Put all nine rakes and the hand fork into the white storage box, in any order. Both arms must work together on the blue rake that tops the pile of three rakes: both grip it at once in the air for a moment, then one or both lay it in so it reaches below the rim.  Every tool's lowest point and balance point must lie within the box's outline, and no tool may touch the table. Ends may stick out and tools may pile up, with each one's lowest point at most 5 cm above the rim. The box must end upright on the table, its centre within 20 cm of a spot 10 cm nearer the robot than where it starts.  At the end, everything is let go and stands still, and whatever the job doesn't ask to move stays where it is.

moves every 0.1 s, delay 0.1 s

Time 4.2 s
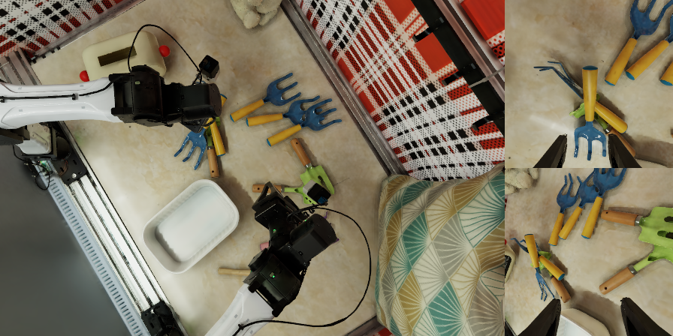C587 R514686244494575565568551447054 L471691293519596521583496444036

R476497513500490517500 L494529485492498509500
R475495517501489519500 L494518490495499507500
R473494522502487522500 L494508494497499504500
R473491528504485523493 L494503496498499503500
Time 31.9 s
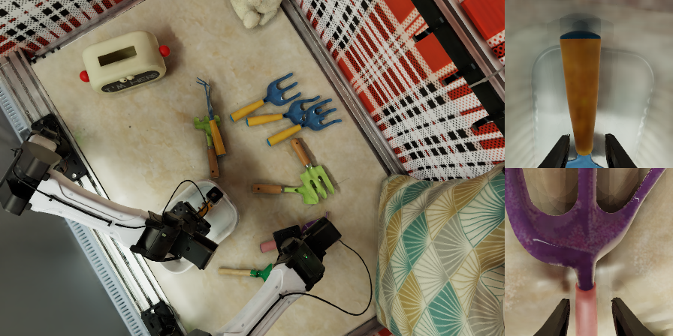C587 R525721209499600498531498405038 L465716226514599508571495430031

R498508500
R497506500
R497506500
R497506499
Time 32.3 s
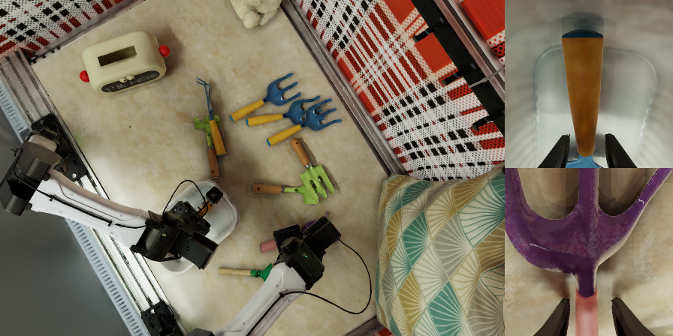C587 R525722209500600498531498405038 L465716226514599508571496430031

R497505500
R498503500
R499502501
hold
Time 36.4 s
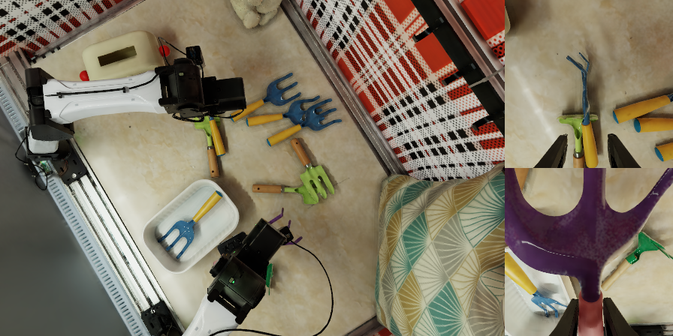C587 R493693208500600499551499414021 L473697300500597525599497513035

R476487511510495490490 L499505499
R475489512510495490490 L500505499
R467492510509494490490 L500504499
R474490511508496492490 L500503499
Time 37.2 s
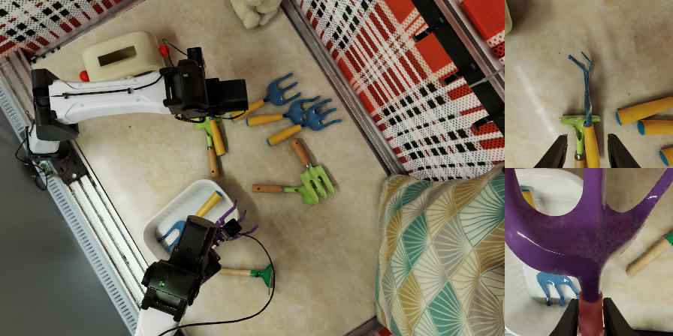C587 R470697209508600503565497424021 L472699300497597524599499513035

R489502514510500493490
R496503515510501493490
R496505513510501494490
R497503513510500495490
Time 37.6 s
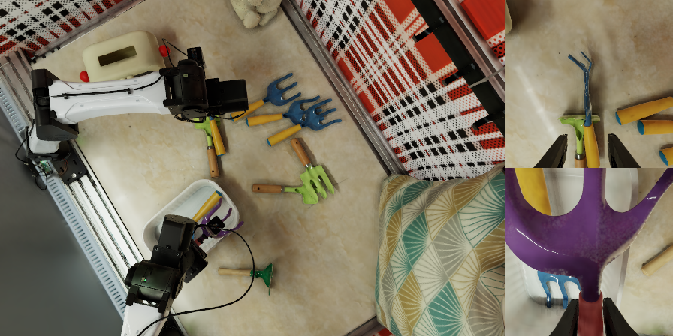C587 R464703209510599504568496427021 L472699300497597525599499513035

R499499514510501495490
R500496515510501495490
R500494515510501496490
R500494514509501496490
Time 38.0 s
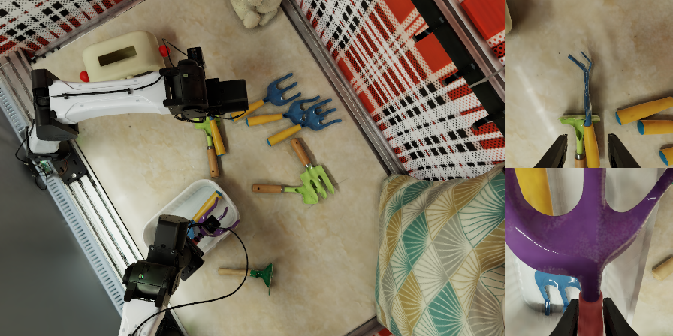C587 R462708209512599505569496428021 L472699300497597525599499513035

R500495512509501496490
R499495512508500496490
R500494511508500496490
R502490513508501497490
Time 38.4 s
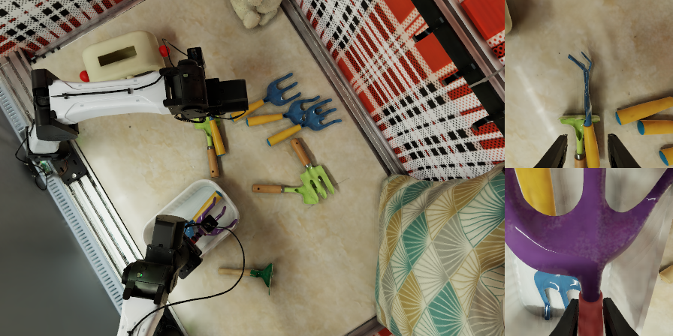C587 R461710209513599506569496428021 L472699300497597525599499513035

R503489512508501497490
R503488512508501497490
R503488511507501497490
R503488510507501497490
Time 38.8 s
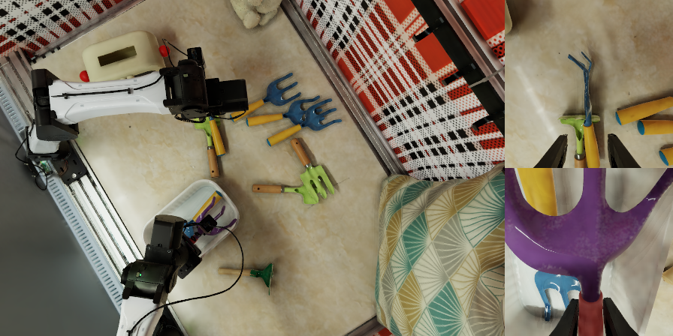C587 R460710209513599507569496428021 L472699300497597525599499513035

R503489509506501497490
R502491508505501498490
R502494506503501499490
R501496504
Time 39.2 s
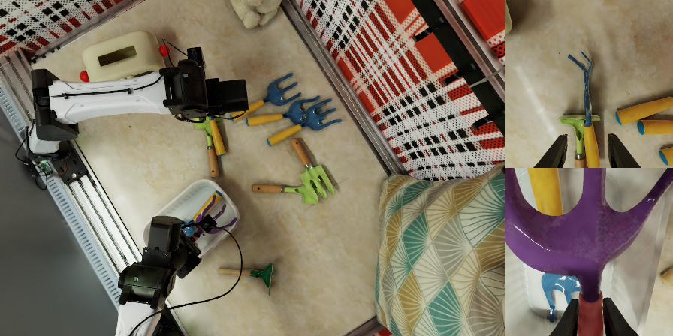C587 R461708211515598511569497427021 L472699300497597525599499513035

R501497503
R501497503
R500499502
hold
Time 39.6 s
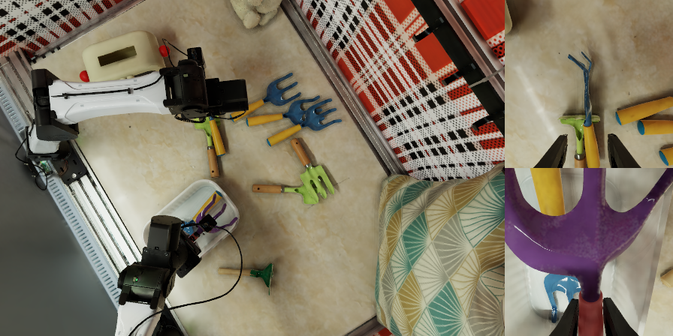C587 R461708212516598512568498427021 L472699300497597525599499513035

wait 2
R500504499
R500507499
R500508499
R500512498
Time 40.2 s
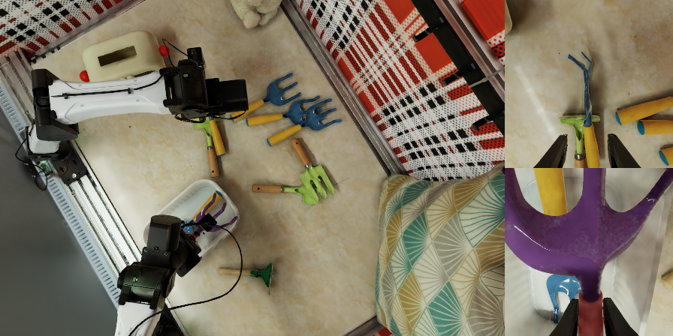C587 R461707213516598513568499427021 L472699300497597525599499513035

R500515496
R499517494
R499517494
R499518494
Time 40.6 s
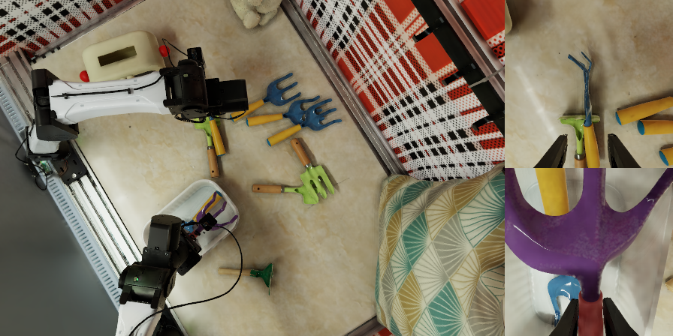C587 R461708213516598515568500427021 L472699300497597525599499513035

R500518494497500501490
R500520494497500501490
R500520494497500501490
R499520494496499501490
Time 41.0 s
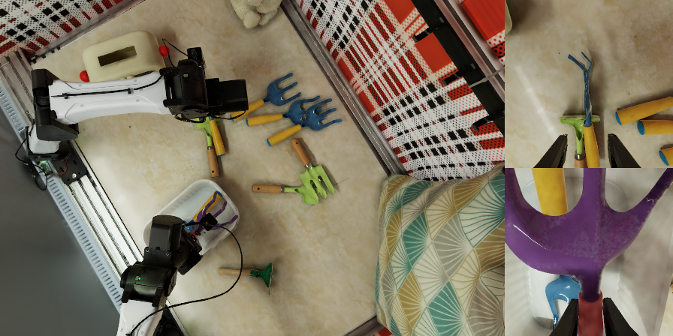C587 R461711213516597516568500427021 L472699300497597525599499513035

R499520494496499501490
R499520494496499501490
R500519493497500501490
R500519493497500501490
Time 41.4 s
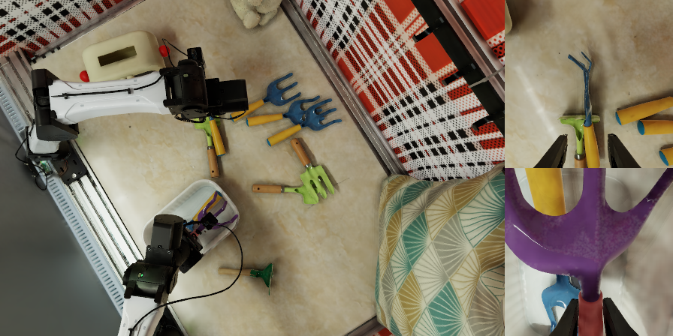C587 R461714213516598515568500427021 L472699300497597525599499513035

R500520493497500501490
R499519494496499501490
R499520493496499501490
R499520493496499501490
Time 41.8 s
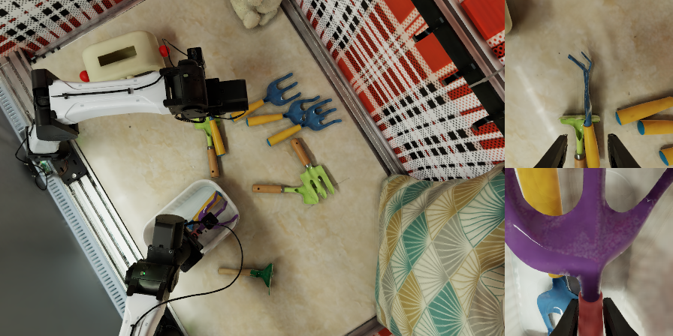C587 R461716213516597516568500427021 L472699300497597525599499513035

R499520492496500501490
R500500500500500500490
R500500500500500500490
hold
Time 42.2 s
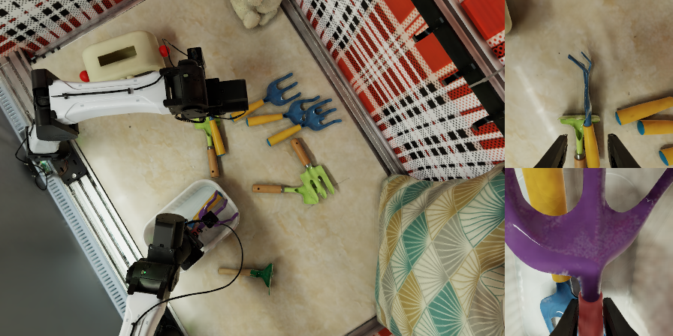C587 R461717214516597517568502427021 L472699300497597525599499513035

hold
R500501499499500500515 L498515500
R500501499499500500515 L497527499501501500500
R501501499499500500513 L496532499
R500502498 L499524500
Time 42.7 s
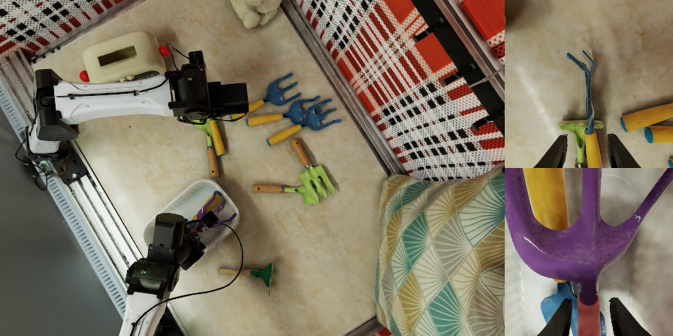C587 R461716215516597518568502427034 L471705300494597524599502513035

R500502498 L505514503501501495500
R500502498 L504512504501501496500
R500502498 L502509504501501497500
R500502498 L501507505
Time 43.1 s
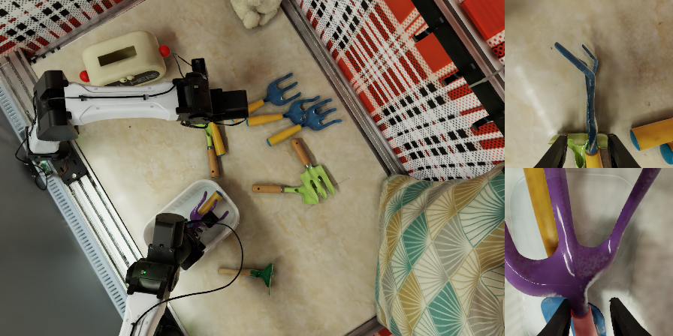C587 R461716215516597518568502427034 L471713300496597525599501513035

R500502498 L499507504
R500502498 L497507504
R500502499 L496508504
R500502499 L496508504
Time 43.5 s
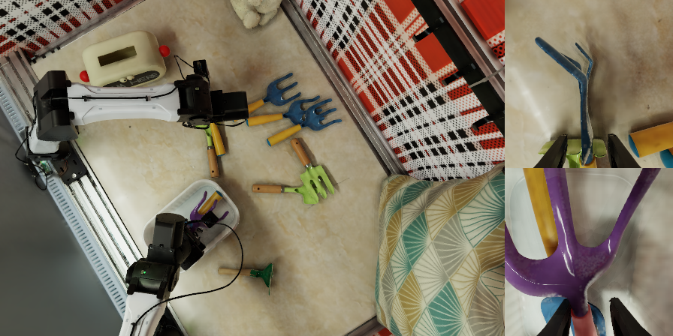C587 R461716215516597518568502427034 L472715300497597525599499513035

L496507504
L496504504
L495503504
L495502504
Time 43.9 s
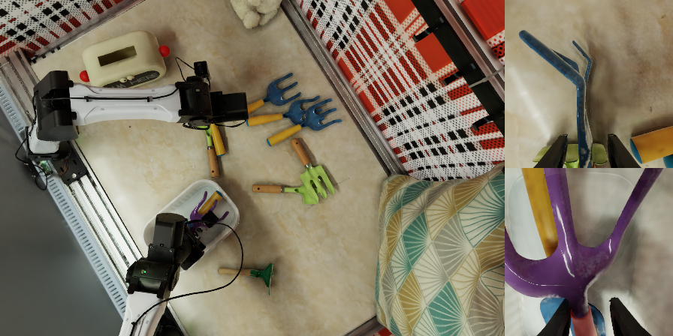C587 R461717215516597517568501427034 L473717300498597525599498512035

L494502504
L494502503
L493502503
L494500503
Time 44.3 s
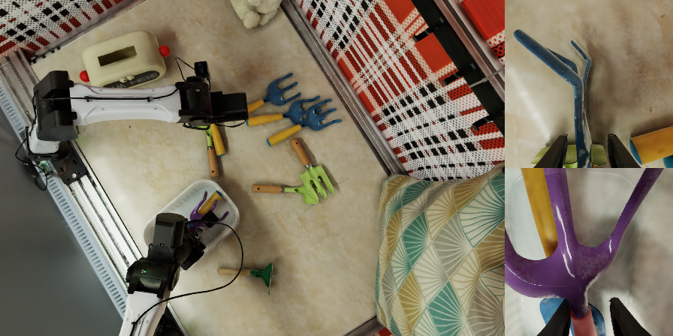C587 R461717214516597517568501427034 L473718300498597526599499512035

L496499503
L499497502
L500496501
L501496500
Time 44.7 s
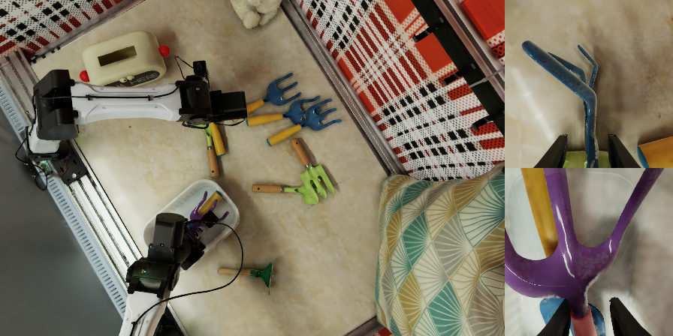C587 R461717214516597517568501427034 L471719301497597525599500512035

L501496500
L501496500
L501496500
L501496500
L501496500
L501496500
L501496500
L501497500
L500498500
hold
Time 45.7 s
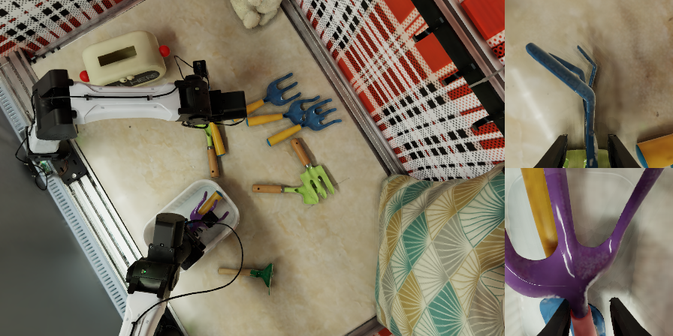C587 R461717214516597517568501427034 L471718301497597526599500512035

hold
hold
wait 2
R499485498 L500500500500500500464
R498470497 L500500500500499500464
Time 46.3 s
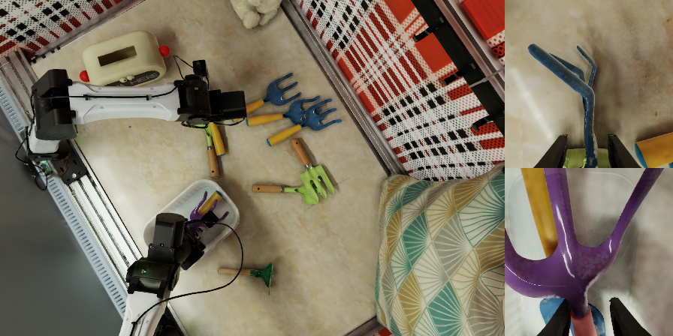C587 R461717214516597517568501427034 L471718301497597526599500512025

R498459497 L500500500500500500485
R498449500503500500500 L500501499500500500492
R498446499503500499500 L500501499500500500492
R497446497 L500501499500500500492
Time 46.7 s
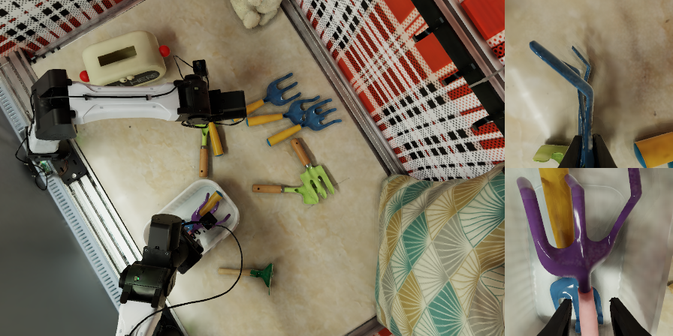C587 R461707214516597517568501427034 L472717301498597526599499512008

R497460495 L499501499
R508469502501502499500
R519475511502504498500
R528475521504505496500
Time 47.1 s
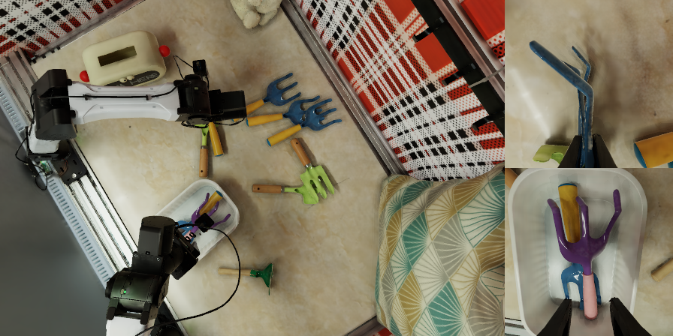C587 R462695215517597517568501427034 L471717301498597526599499512008

R535484528504505495500 L500490500
R536492529504504495500 L500479500
R537496530504503495500 L500468500
R528495526505502495500 L502469500
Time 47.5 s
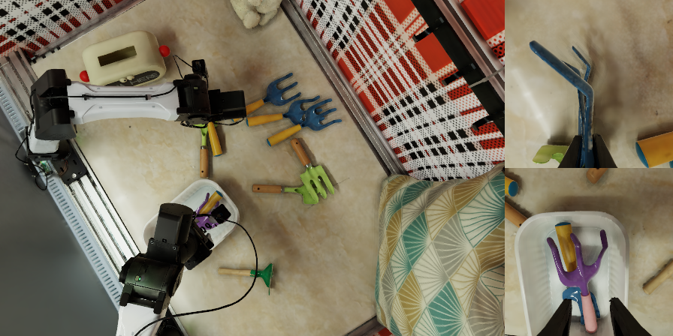C587 R472693222521596516563499422034 L471716301497597526599500512008

R529492530507502494500 L500463500
R531492532508502494500 L497461499
R538492537509503494500 L497456499
R532493530508502494500 L496464499
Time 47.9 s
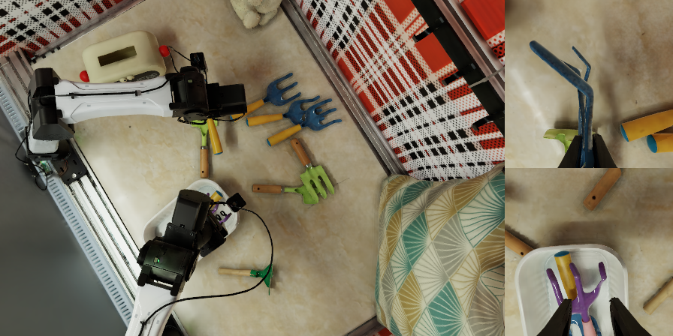C587 R479694227524595517561499421034 L472707301499597526599498512008

R531493531508502494506 L494467494498502502493
R533492533508502494506 L491470489497504503493
R539491538509504493500 L493465486497506501493
R533492531507503494500 L495472487497506500493
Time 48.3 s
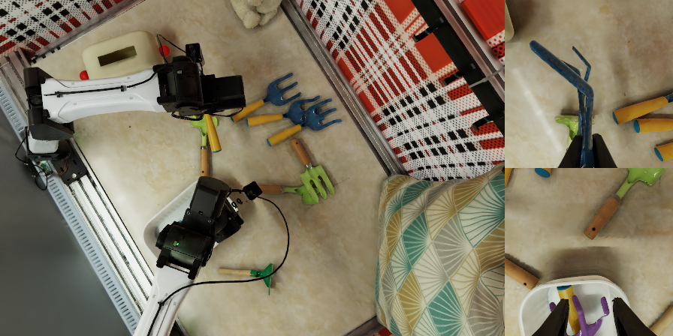C587 R489695236529594520557499418039 L472695301500597526599497511008

R532492530507503494500 L495481479495510499493
R533492532508503494500 L495487473494513498493
R539492536509504493500 L497490468493515496493
R533493529507503494500 L501494473493513496493
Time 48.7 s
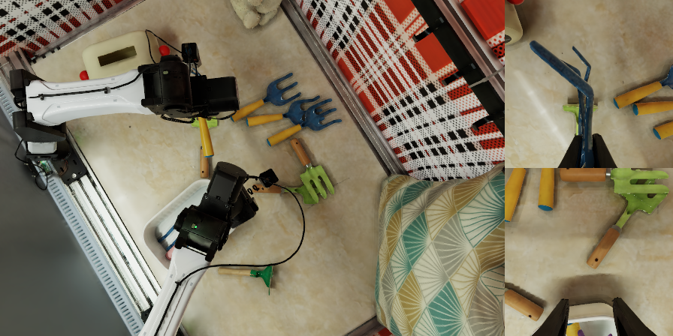C587 R498696244534592522554500416039 L470689297503597524600496503008

R533493529507503494500 L505498474494513494493
R534492531507503494500 L507501474494513493493
R539491536508503493500 L506503469494515493493
R533493528507503494500 L509500473494513492493
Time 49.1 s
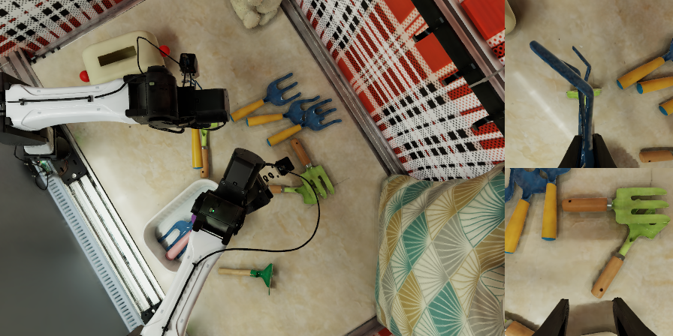C587 R507697252538589524551502414039 L468688290507598520600494492008

R533494526507503495505 L511498473494513491493
R534493528507503494505 L510499473494514490493
R540492534508504494500 L509501470494516490493
R532494526506503495500 L509500474495513491493
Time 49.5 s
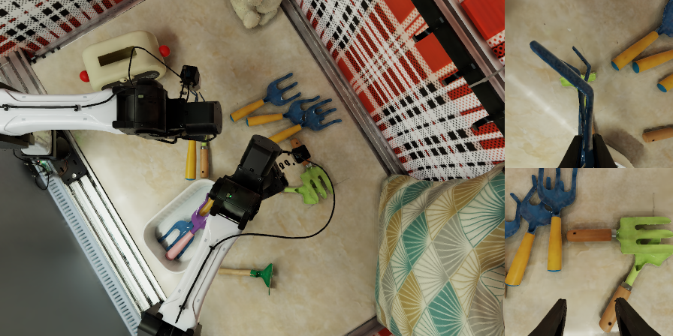C587 R515697259542587526548503412044 L468688284514598515598489482008

R519496514504502497500 L511498468495516489493
R508495504 L512500462495519487493
R505492503 L510501454495523485493
R505492504502500498500 L511499450495524483493
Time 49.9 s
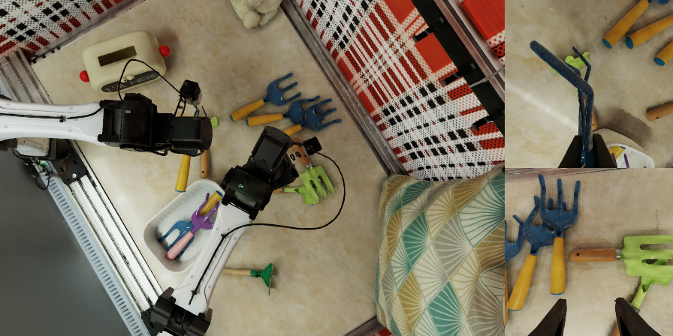C587 R522698265544585528546505411044 L466689276521597511594483469008

R505492504503500498500 L514497451495524481493
R505492504503500498500 L515496451496524480493
R505493504503500498500 L516496451497524480493
R505493504503500498500 L516495450497524479493
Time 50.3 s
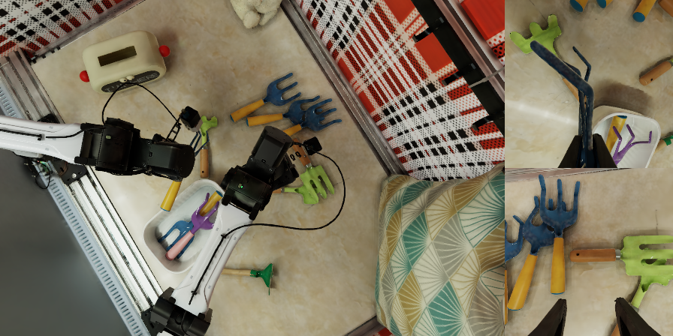C587 R522698265545585528546505411044 L464691262533594502582473449008

R504494504502500498500 L517495449498524478493
R503495503 L517494449498523478493
R501498502 L517495450499522477493
L518496455499519478493
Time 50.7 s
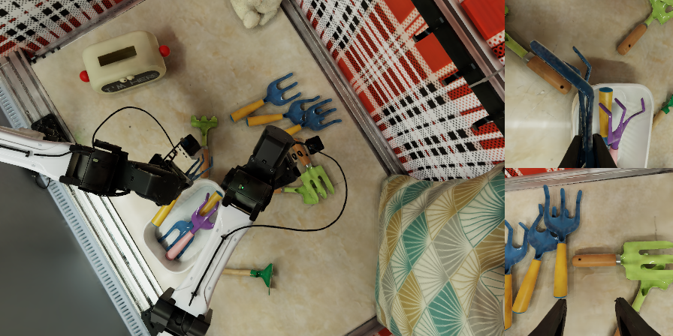C587 R524696266546584530546506411044 L463694247547588492561462430008

R499503499 L517495463499515480493
R499503499 L519494470499512481493
R499503499 L519493475499510483493
R499503499 L517493478499508484493
